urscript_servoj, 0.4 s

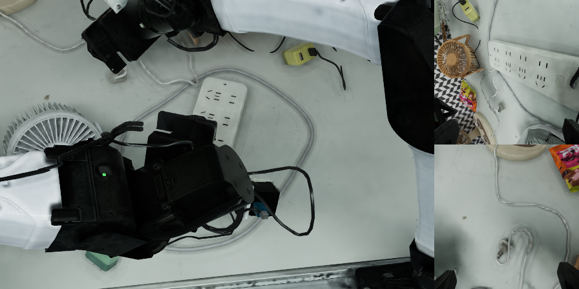R joints 46 112 90 -23 -1 -2, 371 92 153, 47 52 -72, 75 -66 1, 91. L joints -81 84 53 -32 -41 40, 161 1 146, 70 -25 -67, -62 23 -75, 92. Camera -126 -8 701, 48 -4 -88, -10 -100 -1
servoj([0.8039, 1.9522, 1.5757, -0.3998, -0.0164, -0.0270]) # right
rq_move(3) # right
servoj([-1.4151, 1.4577, 0.9259, -0.5500, -0.7232, 0.7062]) # left
rq_move(3) # left

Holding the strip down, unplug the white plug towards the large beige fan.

servoj([0.8037, 1.9599, 1.5747, -0.4077, -0.0208, -0.0247]) # right
rq_move(0) # right
servoj([-1.4151, 1.4594, 0.9258, -0.5500, -0.7232, 0.7062]) # left
rq_move(1) # left
